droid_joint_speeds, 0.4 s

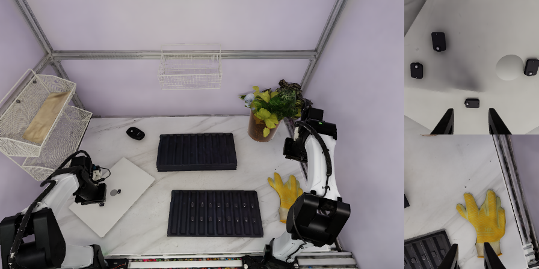R joints -19 92 94 -75 0 -1, 331 -410 212, 28 -9 -96, -30 -95 0, 27. L joints 11 81 49 -52 0 6, 240 354 52, 10 2 -100, 10 -100 -1, 33. Camera -121 -55 905, 63 -2 -77, -2 -100 0

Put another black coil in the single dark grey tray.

[0.00, 0.00, 0.00, 0.00, 0.00, 0.00, 0.71, 0.00, 0.22, 0.00, 0.00, 0.00, 0.00, 0.64]
